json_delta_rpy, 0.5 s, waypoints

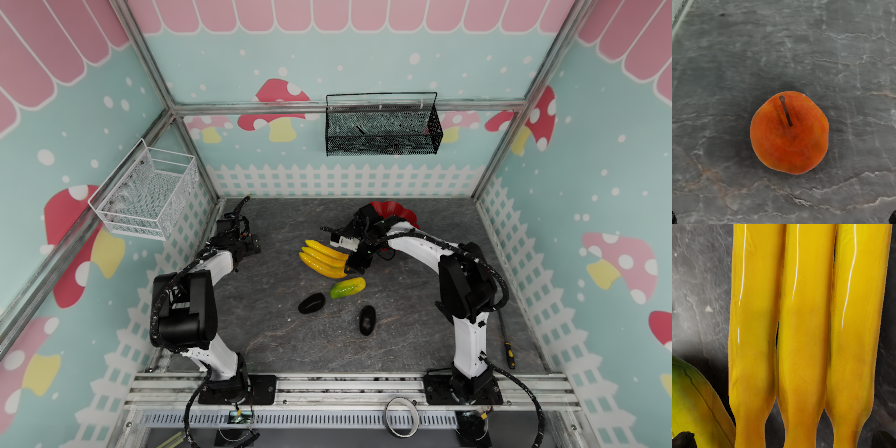R 365 -12 90, 10 44 -89, 95 -31 -5, 80. L 430 372 94, 67 19 -72, 26 -97 -1, 93. Camera -131 36 890, 63 0 -77, 0 -100 0

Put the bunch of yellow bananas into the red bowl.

{"right": {"position": {"x": 1.2, "y": 0.9, "z": 0.4}, "rotation": {"roll": 0.1, "pitch": -0.4, "yaw": -0.1}, "grip": 0.79}, "left": {"position": {"x": -0.2, "y": 0.0, "z": -0.1}}}
